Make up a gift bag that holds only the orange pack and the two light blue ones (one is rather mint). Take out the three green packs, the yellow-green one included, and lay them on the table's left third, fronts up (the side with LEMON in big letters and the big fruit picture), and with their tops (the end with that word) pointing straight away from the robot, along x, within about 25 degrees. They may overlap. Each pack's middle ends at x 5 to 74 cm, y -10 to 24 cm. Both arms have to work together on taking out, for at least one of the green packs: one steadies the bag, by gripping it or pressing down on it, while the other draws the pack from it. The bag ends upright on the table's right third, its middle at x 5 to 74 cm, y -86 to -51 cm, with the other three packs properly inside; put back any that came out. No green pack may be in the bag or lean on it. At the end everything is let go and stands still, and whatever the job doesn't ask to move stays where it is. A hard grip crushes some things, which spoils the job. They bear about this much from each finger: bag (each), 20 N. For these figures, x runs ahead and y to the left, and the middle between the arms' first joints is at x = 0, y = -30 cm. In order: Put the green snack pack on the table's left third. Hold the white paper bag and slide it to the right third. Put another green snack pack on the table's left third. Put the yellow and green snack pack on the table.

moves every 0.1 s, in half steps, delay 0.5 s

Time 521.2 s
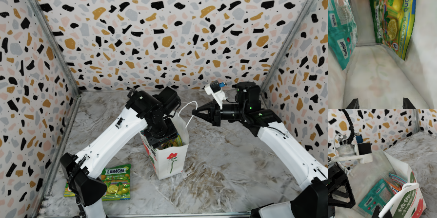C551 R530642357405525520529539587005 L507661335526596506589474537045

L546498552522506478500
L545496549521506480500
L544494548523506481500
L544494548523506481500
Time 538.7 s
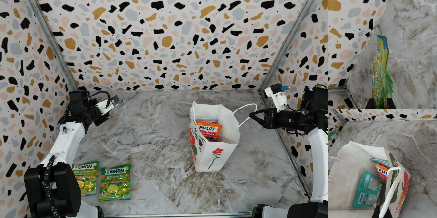C551 R586643354442555560581544538004 L438673386523560577549561438014

R567460516519518483500 L474520508540524530500
R568462514519518483500 L474526508541526533500
R565460515519516483500 L476522505539524532500
R570464515515518486500 L476526502538524534500
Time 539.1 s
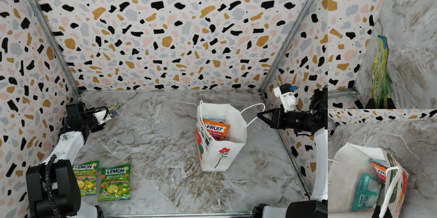C551 R593643354448558563585543530004 L432682385522552582534575443014

R573468514514518487500 L474524501542526536500
R568468514514518487500 L478516501541524533500
R559468514516514488500 L480516498538522531500
R550468513516512488500 L487506499537522528500
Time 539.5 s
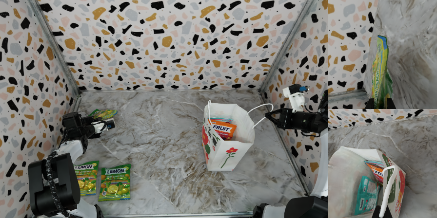C551 R600643354455560567588542521004 L427693383523547585520584449014

R549470512515512490500 L490500501535522527500
R546470513515510490500 L491498499531518523500
R541472512515508490500 L498496503525514517500
R538472515515508490500 L504496505519512511500
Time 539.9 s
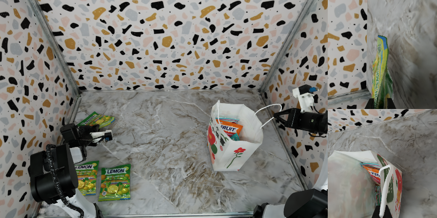C551 R607643354460561568589543513004 L422704381524541588505590456014

R534474513515506490500 L506496506515510506500
R534474513515506490500 L505498503511508504500
R534474513515506490500 L505500503510506503500
R534476513515506490500 L504504500508506502500
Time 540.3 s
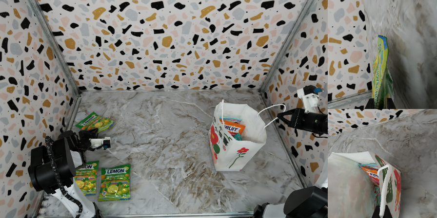C551 R611644354462561569589544510004 L420708380525535590494594465014

R534476513515506490500 L504504500508506502500
R531476514515506490500 L504500500506506501500
R530476513515506490500 L504494500506506501500
R529476514513506489500 L504488500506506501500
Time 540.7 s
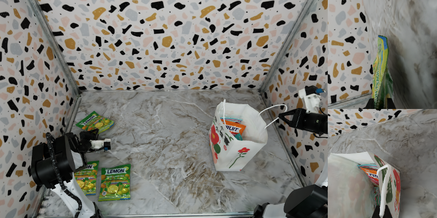C551 R611644354462561569589545509004 L420710381526533591491594468014

R529476514513506489500 L504488500506506501500
R529476514513506489500 L504490500506506501500
R527476513513504489500 L503490502506504501500
R522476513513504489500 L502494501
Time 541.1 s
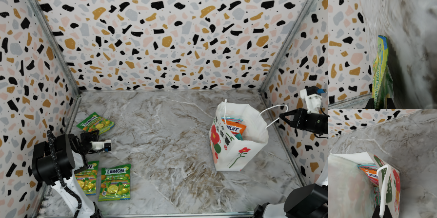C551 R612644354462561570589545508004 L420712381526533591491594469014

R514478512512500491500
R505484507507498495500
R500488504506498497500 L499504497
R496490502 L499504497
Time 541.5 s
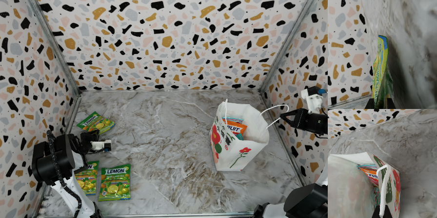C551 R614644354464561571589545507004 L420711381528531591490595471014

R494494499
R492496498
R492496498
R492498498
